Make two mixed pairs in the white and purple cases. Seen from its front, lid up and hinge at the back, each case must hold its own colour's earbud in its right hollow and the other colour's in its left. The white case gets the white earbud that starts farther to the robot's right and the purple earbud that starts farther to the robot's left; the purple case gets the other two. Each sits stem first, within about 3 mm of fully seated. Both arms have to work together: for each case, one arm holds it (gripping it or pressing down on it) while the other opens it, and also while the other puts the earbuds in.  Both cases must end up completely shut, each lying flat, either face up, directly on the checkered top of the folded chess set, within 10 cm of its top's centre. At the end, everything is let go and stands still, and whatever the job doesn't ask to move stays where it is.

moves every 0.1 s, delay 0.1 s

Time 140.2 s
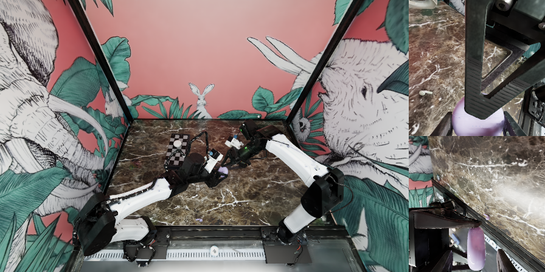C551 R519663340432571481570570512045 L518669336583545533550466420049

hold
R499503499
R497504499
R497505500499500500493
R497506500499500500493
R497506500499500500485
R498506499499500500489
R498506498499500500494
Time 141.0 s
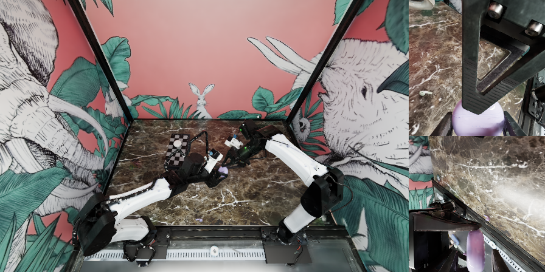C551 R518663341432571481570571512031 L518668336583544533550466420049

R499506498
R499506497
R499505497
R500503498498500499488
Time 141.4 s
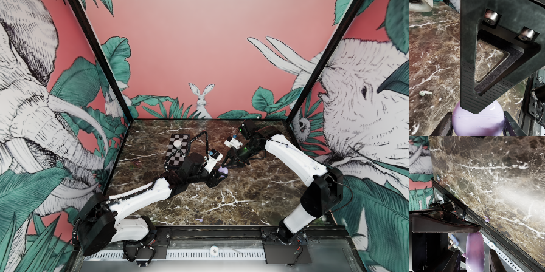C551 R518664341432571481570571513029 L518668336583544533550466420049

R500502499499500500488
R500501499499501500493
hold
hold
